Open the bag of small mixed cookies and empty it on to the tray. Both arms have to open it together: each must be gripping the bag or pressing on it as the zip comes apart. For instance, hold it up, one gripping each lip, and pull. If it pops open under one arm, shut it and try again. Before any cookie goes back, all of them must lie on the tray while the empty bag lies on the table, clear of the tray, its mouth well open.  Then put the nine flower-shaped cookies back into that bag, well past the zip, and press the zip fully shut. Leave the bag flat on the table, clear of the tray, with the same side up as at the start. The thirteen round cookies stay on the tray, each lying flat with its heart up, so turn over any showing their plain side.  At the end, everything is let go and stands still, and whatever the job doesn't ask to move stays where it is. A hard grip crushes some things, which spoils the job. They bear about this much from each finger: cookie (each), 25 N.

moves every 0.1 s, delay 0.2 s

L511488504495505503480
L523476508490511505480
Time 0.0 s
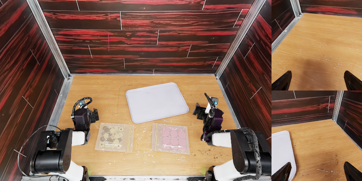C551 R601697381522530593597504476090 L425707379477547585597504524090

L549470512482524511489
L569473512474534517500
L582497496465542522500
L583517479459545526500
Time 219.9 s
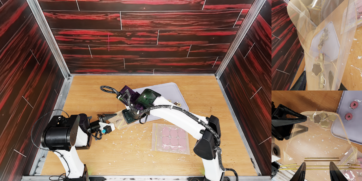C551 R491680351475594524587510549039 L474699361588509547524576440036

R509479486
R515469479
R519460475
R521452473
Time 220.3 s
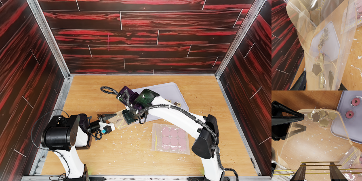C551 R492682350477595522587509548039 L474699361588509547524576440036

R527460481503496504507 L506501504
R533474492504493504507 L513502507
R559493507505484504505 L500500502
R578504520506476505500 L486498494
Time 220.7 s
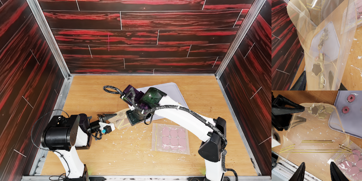C551 R498674345477595522586510550043 L474699362588509547524576440036

R590510533508468507500 L493499500
R586508537511461510500 L511500506
R571516545513456511500 L513500502
R562526550513453510500 L500500499
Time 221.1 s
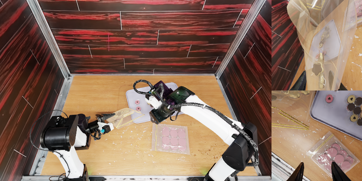C551 R528680352474595517578510562046 L473699362587510549525576440036

R548536559513452509500 L490499499
R539546566511453508500 L492499498
R532547573511455509500 L499498497
R530543577513457510500 L501498496
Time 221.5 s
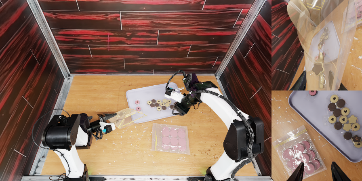C551 R554693370463592511553511584046 L474700362587510548525576440036

R525531564512463509500 L501498497
R520524547509469508500 L501498497
R506507518504478506500 L500498498
R496496499501486505500 L500499498
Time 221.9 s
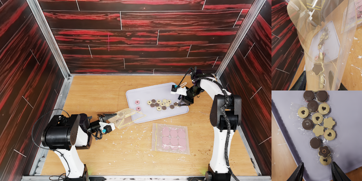C551 R568712397456589506521503598046 L474700362587510548525576440036

R491490487498492505500
R490488488497495504500
R490488489497497504500
R491489490497498504500
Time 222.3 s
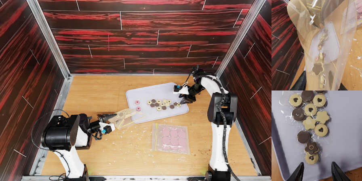C551 R571715402454588504507499600046 L474699361588509547524576440036

R492489493498499503500
R493490496
R495491499
R497492501
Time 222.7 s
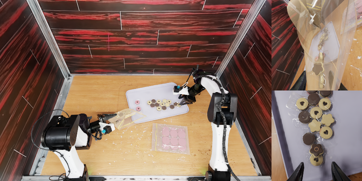C551 R569714399451587501505502600046 L474699361588509547524576440036

R499494501
R501495502
R501496501
R501498501
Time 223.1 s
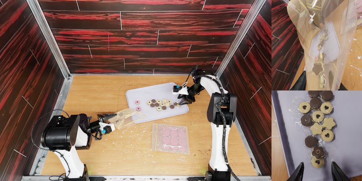C551 R568713399450587500505503600046 L474699361588509547524576440036

hold
R501502501
R501502500
R501502500
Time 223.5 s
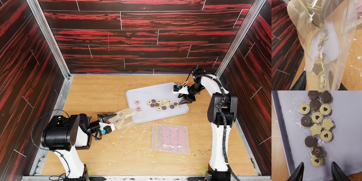C551 R568712399450587501505501600046 L474699361588509547524576440036

R501502500
R501502500
R501502500
R501502500
R501502500
R501502500
R501502499
R490508499
R480514499
R481518500
R486517502
R495517505
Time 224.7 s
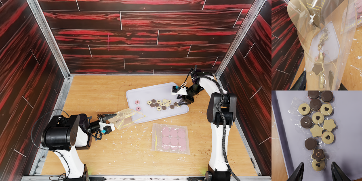C551 R566715398450587500505503600046 L474699361588509547524576440036

R500519505
R501517504
R502516503
R502513502
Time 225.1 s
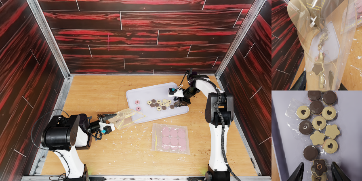C551 R562719399450587501504502600046 L474699361588509547524576440036

R502511501
R502511500498501500495
R502510499498501500495
R502510499498501500494
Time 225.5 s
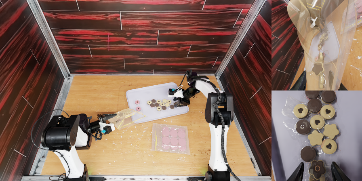C551 R562720399450587502505500600045 L474699361588509547524576440036

R501510498498500500494
R501509499498500500494
R500508499498500500494
R500507499498500500494
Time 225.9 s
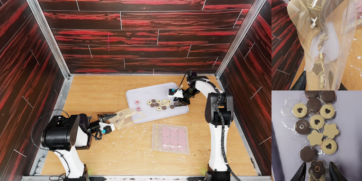C551 R562720400450587503505500600038 L474699361588509547524576440036

R500503499499500500494
R500499500500500500494
R500499500500500500494
R500499500500500500494
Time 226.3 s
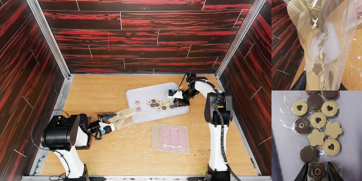C551 R562722399450587501505502600030 L474699361588509547524576440036

R500499500500500500495
R500499500500500500507
hold
hold
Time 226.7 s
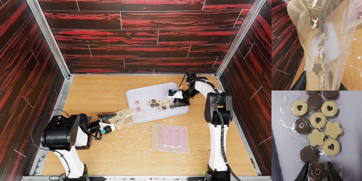C551 R562722399450587501505502600029 L474699361588509547524576440036

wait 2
R500488500
R500477500
R500466501
R500460501
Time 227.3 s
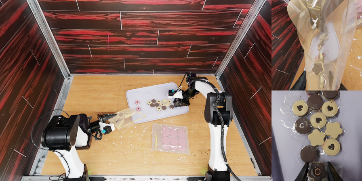C551 R562722399450587501505502600029 L474699361588509547524576440036

R496456488500503500500
R492453475499506500500
R483449449499514500500
R474444432500520500500
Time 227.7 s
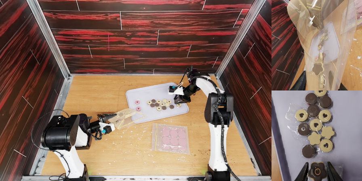C551 R562715400450587501505502600029 L474699361588509547524576440036

R465438421502525500500
R462433426505528500500
R456434435504533500500
R450439439502537500500
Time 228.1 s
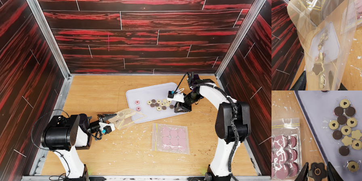C551 R554700373451587503523509597029 L474699361588509547524576440036

R433450451499541500500
R423460461497545501500
R414469478497548501500
R409468494499551502500
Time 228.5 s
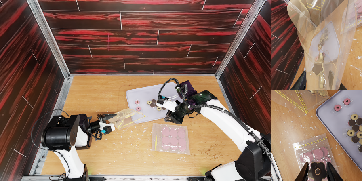C551 R533681349455588515546508589029 L474699361588509547524576440036

R421472506501548502500
R437478508501543502500
R472485510502533501500
R494487510503522502500
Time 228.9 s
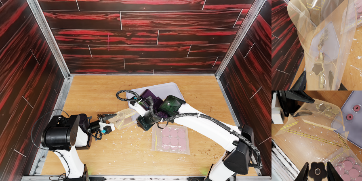C551 R501674341464590524573511568029 L474699361588509547524576440036

R507489509504514501500
R506488508505508502500
R503487508506505503500
R501487509506504503500
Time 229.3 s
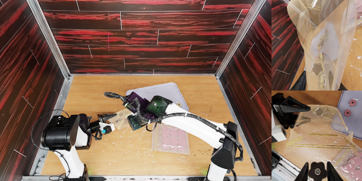C551 R497674342471591529585511552029 L474699361588509547524576440036

R500487507506502503500
R499487505505501504500
R498488504504500504500
R498491502502500503500
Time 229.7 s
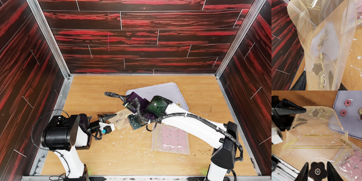C551 R498674343473591532587509549029 L474699361588509547524576440036

R498496501
hold
hold
hold
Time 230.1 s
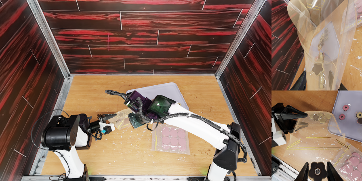C551 R497670344470589535587510549029 L474699361588509547524576440036

R499502500
R499503499
R500504499
R500504499
R500504499
R500504499
R494515507
R488526515
R484532519
R484534520
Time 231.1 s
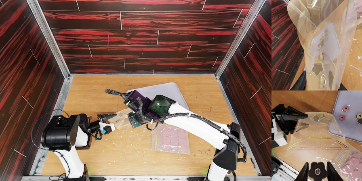C551 R497670344470588535587510549029 L474699361588509547524576440036

R488528516
R490521511
R494514506500498500514
R497510503500499500509
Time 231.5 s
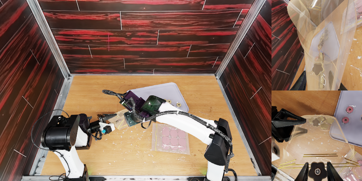C551 R493678350471589535587510548029 L474699361588509547524576440036

R500509502500499499505
R501510501
R501510500
R502510500
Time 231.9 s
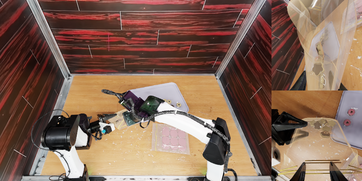C551 R491679351469588536587511548039 L474699361588509547524576440036

R502508500
R503501497
R505494495
R510482487
